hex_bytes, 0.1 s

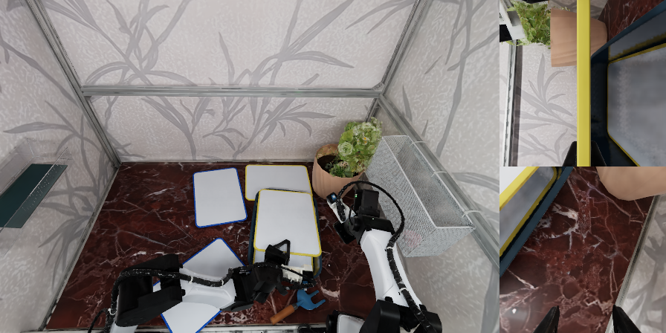R 341 737 429, 14 85 51, 83 -38 40, 44. L 131 742 362, 52 19 83, -1 98 -21, 5. Camera 888, 2 73 69, 100 -2 0

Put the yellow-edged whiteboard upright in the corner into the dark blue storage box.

80080080080080080084E7FA88582A7E87FF801FFF
